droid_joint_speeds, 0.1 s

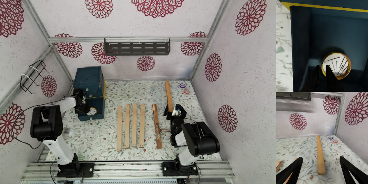R joints 5 92 8 79 16 1, 350 -316 143, 98 -18 -7, -18 -98 1, 94. L joints 5 107 67 -34 -2 -7, 390 340 38, 28 5 -96, 20 -98 0, 15. Camera -111 -55 872, 64 -1 -77, -1 -100 0

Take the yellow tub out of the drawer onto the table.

[0.00, 0.00, 0.00, 0.00, 0.00, 0.00, 0.00, 0.00, 0.02, -0.01, 0.00, 0.01, 0.03, 0.84]
